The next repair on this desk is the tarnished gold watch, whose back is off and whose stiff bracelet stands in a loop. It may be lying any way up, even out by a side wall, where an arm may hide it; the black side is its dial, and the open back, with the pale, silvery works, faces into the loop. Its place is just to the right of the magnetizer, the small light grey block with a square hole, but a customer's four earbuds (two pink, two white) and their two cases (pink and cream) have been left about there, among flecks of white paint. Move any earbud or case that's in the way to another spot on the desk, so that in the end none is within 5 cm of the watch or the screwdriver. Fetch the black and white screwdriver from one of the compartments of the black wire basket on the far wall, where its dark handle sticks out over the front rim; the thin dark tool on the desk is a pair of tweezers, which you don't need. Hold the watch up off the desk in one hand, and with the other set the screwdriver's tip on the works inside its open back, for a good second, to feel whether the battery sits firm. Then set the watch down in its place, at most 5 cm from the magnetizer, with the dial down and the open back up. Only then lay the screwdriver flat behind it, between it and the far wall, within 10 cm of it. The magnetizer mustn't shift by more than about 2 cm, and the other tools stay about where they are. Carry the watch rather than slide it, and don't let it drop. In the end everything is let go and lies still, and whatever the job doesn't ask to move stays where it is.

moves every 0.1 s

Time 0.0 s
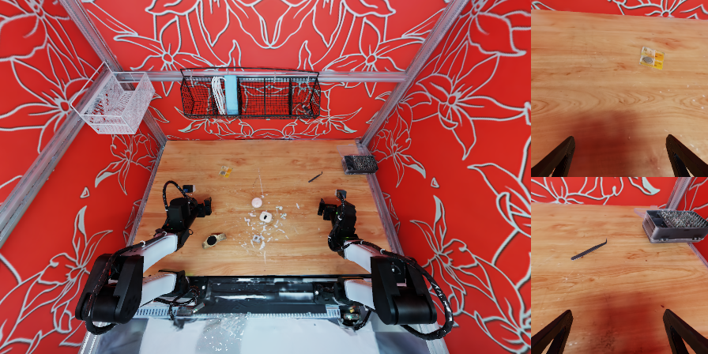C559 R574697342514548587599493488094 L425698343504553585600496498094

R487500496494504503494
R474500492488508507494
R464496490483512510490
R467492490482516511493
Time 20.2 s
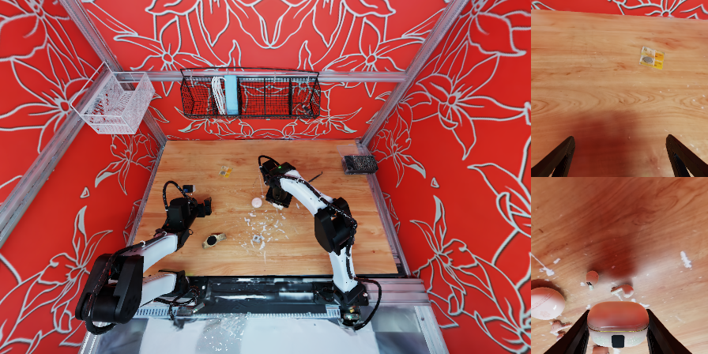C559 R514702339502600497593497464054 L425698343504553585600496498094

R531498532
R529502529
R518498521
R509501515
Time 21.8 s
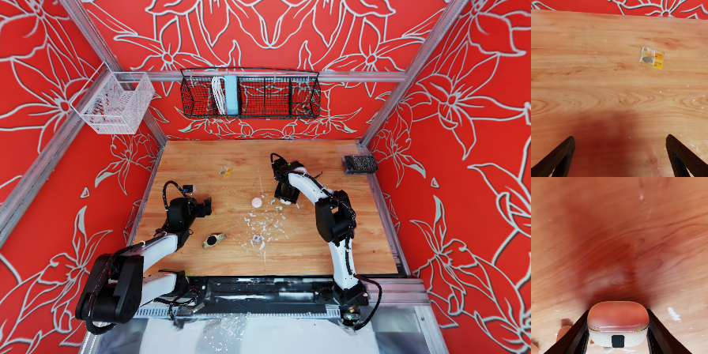C559 R522712347503600496594496465054 L425698343504553585600496498094

R502500507502501501521
R501500507502501501521
R501500507502501501519
R502500505
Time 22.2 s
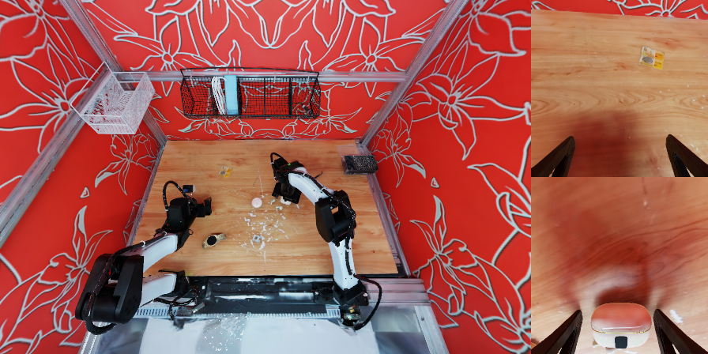C559 R522712348502600497594497465074 L425698343504553585600496498094

R502500504
R502500503
R502500503
R502500503
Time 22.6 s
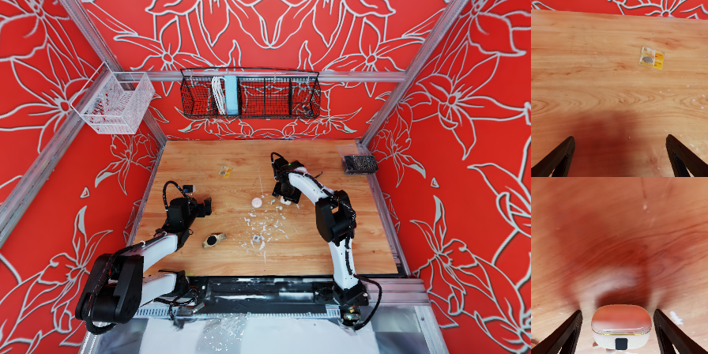C559 R522712348502600497594498465074 L425698343504553585600496498094

R502500502
hold
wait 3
R500485501 L513499493494500500491
R501470501 L527498487488499501491
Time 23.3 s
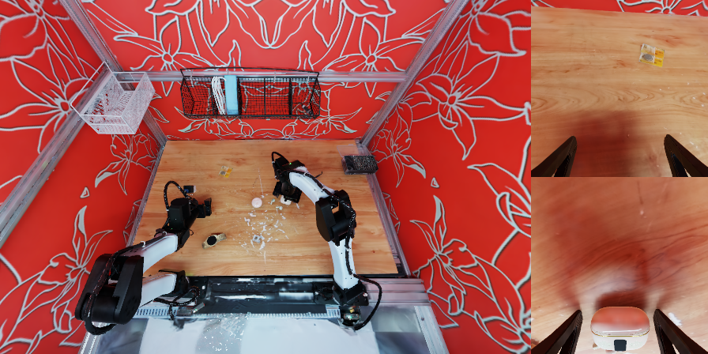C559 R522711349501600497593498464074 L427699341504555583600496497088

R501461501 L533495484486499501495
R504456504504498499500 L532492484484496501490
R507456504508496498500 L527498480481493502490
R509458504510495498500 L523502478480492503494
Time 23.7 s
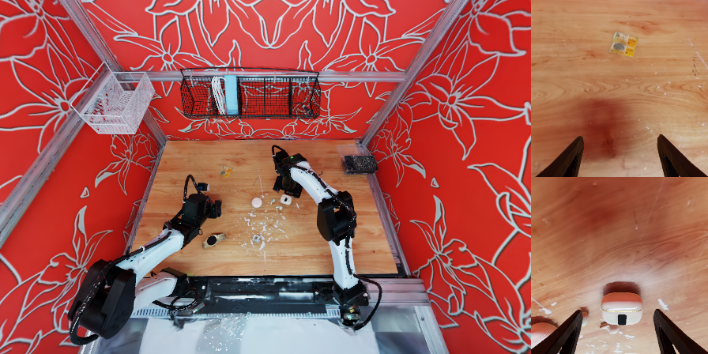C559 R523703352503600500594498466074 L442695338507565575600496494077

R510450510515494498493 L525503475479492504490
R511441517519493499493 L524506474477491504490
R510442519520493499500 L522507474478492505495
R510441522522492499495 L522505474478492505490
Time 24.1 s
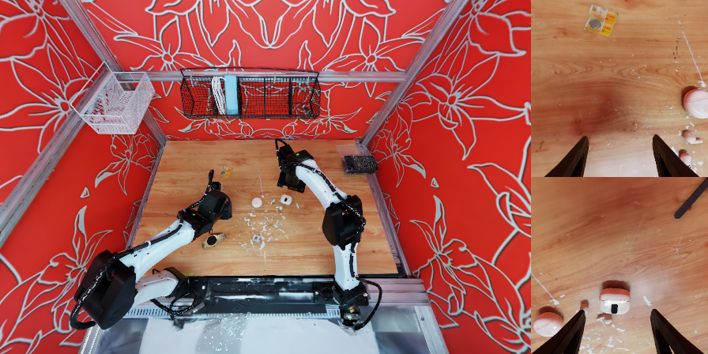C559 R527693355505599512596499471066 L454694333506578562600496496065

R510441524524491499495 L522504473478492505490
R508442524524492499500 L522502474479493505494
R509440525525492499495 L523501473479493505490
R509440524524492499495 L524501471478493505490
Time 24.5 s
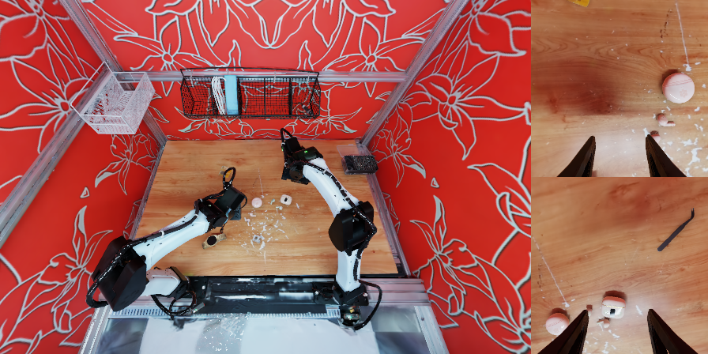C559 R529681362505595530598502478059 L466693328502588548600498499050

R509445523523492499500 L523502472479494505495
R509442523524492499495 L525502470478494505490
R509439524525491499495 L525501468477495505490
R508440522524492499500 L524500470478495505495
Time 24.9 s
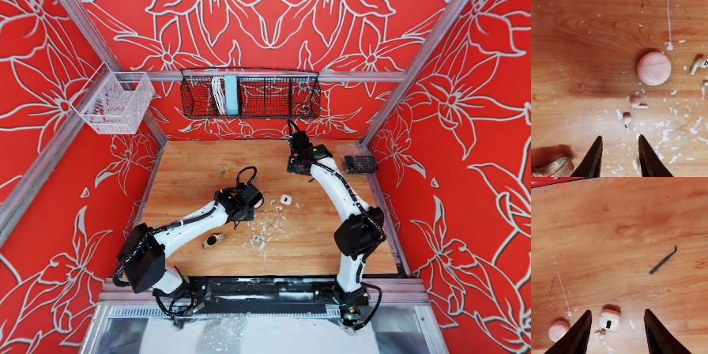C559 R533670369504589545599503486054 L478693322501595532600499502038

R508439522525492499495 L511501476483496505500
R508438523526491499495 L498502481488496505500
R507439522525492500500 L490503485491497505500
R508437522526492500495 L491502489494497505500
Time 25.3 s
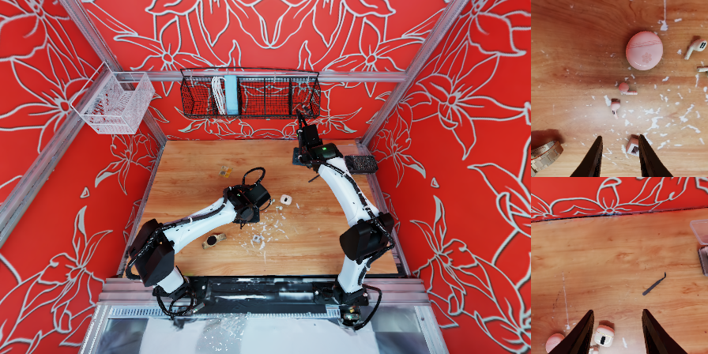C559 R536660376502580560600503494048 L481693319500597523600500503038

R507435522526491500495 L493501492496498504500
R505437520525491500500 L494501494496498503500
R504434520526490500494 L495501496497499503500
R502432519527489501495 L497501497
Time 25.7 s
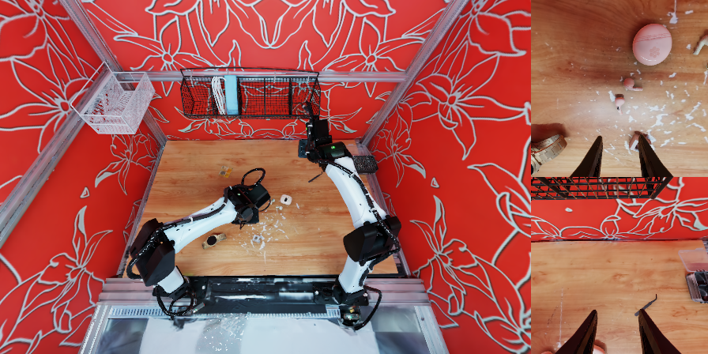C559 R540650383500570572600500500041 L480693317497598520600502504038

R501430518527490501500 L498501498
R499438511523491502500 L499500499
R497441508521492502495
R496442506520492503495
